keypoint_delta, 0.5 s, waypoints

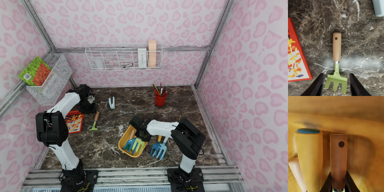R -23 849 379, -11 97 24, 90 20 -39, 21. L -389 767 525, 1 99 14, 100 -1 2, 42. Camera 873, -1 75 66, 100 2 0

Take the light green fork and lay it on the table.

R504418497519504490481496506 L500500500505500500496500500
